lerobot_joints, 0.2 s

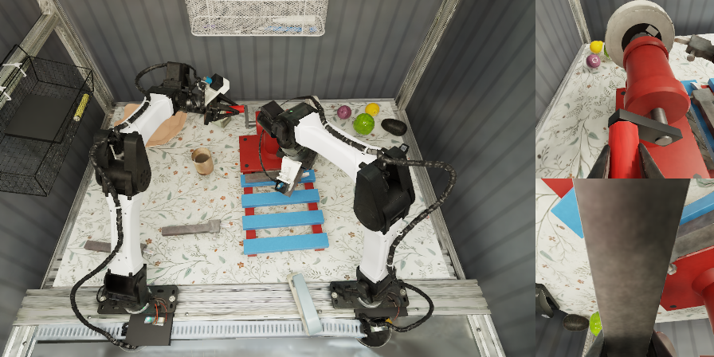R joints 35 107 94 -71 25 -114, 342 -148 153, 31 -29 -91, 53 84 -9, 24. L joints -10 132 116 -32 65 52, 507 53 201, 10 -94 -32, -99 -6 -12, 22. Camera -177 -38 863, 54 -1 -84, -2 -100 -1
{"right_j1.pos": 35.1, "right_j2.pos": 106.9, "right_j3.pos": 93.8, "right_j4.pos": -71.2, "right_j5.pos": 25.1, "right_j6.pos": -114.5, "right_grip.pos": 25, "left_j1.pos": -10.4, "left_j2.pos": 131.9, "left_j3.pos": 116.2, "left_j4.pos": -32.0, "left_j5.pos": 65.3, "left_j6.pos": 52.2, "left_grip.pos": 23}

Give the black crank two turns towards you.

{"right_j1.pos": 35.0, "right_j2.pos": 106.8, "right_j3.pos": 93.6, "right_j4.pos": -69.8, "right_j5.pos": 25.5, "right_j6.pos": -114.9, "right_grip.pos": 0, "left_j1.pos": -12.4, "left_j2.pos": 118.2, "left_j3.pos": 99.8, "left_j4.pos": -29.3, "left_j5.pos": 65.4, "left_j6.pos": 48.7, "left_grip.pos": 0}
